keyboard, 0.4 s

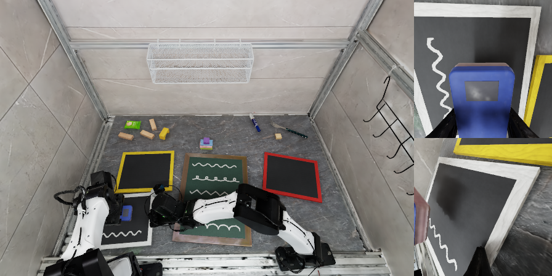R -217 877 294, -73 66 18, 66 61 43, 0. L -335 819 285, -15 98 15, -6 -16 99, 52. Camera 898, 1 78 62, 100 -1 0

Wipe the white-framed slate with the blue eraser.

L> d23 f4 s20 k1 l1 x14
